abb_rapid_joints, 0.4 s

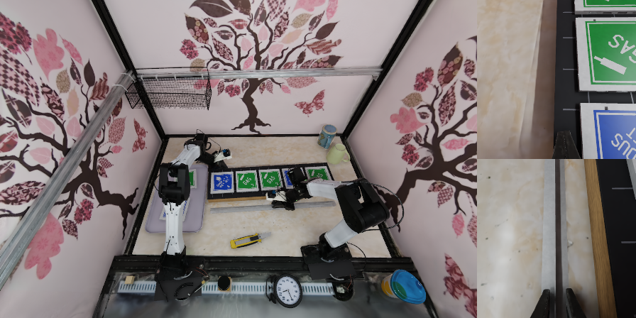R joints 15 90 37 -22 -38 -67, 229 -133 21, 3 65 -76, 100 -5 0, 17. L joints -12 134 109 -55 44 77, 450 90 64, -2 -70 -71, -100 5 -1, 0. Camera -148 54 902, 61 -4 -79, -10 -99 -3
T_ROB_R: MoveAbsJ [15.3,89.9,36.6,-22.1,-38.0,-67.0], vmax, fine, tool0;
T_ROB_R: g_MoveTo 17.0;
T_ROB_L: MoveAbsJ [-11.9,134.5,109.3,-55.1,44.4,76.9], vmax, fine, tool0;
T_ROB_L: g_MoveTo 0.0;

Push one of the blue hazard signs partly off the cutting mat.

T_ROB_R: MoveAbsJ [15.2,86.2,39.3,-28.7,-37.4,-67.1], vmax, fine, tool0;
T_ROB_R: g_MoveTo 18.0;
T_ROB_L: MoveAbsJ [-12.0,135.2,108.4,-54.0,44.3,76.9], vmax, fine, tool0;
T_ROB_L: g_MoveTo 0.3;
